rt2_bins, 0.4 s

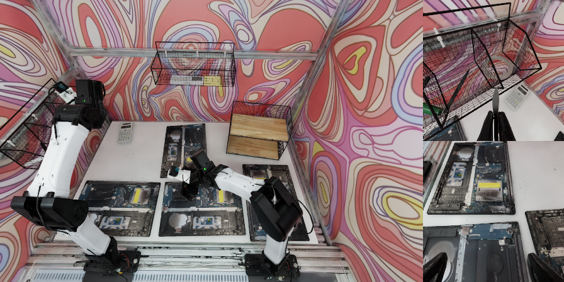R 264 75 112, -1 79 -61, 100 0 -2, 93. L 421 418 386, 53 72 -45, 83 -55 12, 4. Camera -85 -71 846, 64 1 -77, 2 -100 1

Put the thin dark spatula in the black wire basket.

0 128 128 128 128 128 128 0 124 180 162 144 115 152 255
